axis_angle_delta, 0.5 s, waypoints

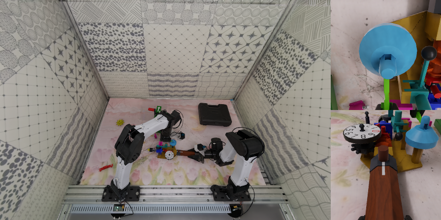R 222 -101 23, 11 96 -27, 99 -12 -1, 32. L 295 60 78, 0 1 -100, -99 11 0, 9. Camera -116 76 888, 64 -1 -77, 0 -100 2

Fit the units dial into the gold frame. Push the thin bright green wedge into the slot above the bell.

right position: 0.0 0.0 0.0; rotation: 0.78 0.16 0.61 0.6; gripper: 0.0
left position: -0.1 -0.6 0.0; rotation: -0.95 -0.06 0.29 0.4; gripper: 0.0
